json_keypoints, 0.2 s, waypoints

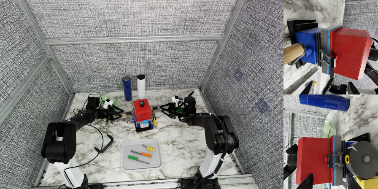R 420 -157 150, 44 86 -25, 3 -29 -96, 45. L 394 117 156, 21 -91 -37, 10 -35 93, 46. Camera -124 6 885, 68 -3 -73, -5 -100 -1
{"right": {"points": [367.2, -260.6, 180.0, 418.8, -147.4, 181.5, 420.9, -166.5, 119.0]}, "left": {"points": [369.0, 226.0, 200.0, 397.6, 105.7, 186.4, 391.1, 129.0, 125.4]}}

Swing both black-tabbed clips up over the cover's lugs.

{"right": {"points": [369.3, -258.3, 181.2, 421.8, -145.6, 182.1, 424.2, -164.9, 120.2]}, "left": {"points": [369.0, 226.0, 200.3, 397.6, 105.9, 186.1, 391.2, 129.0, 125.8]}}
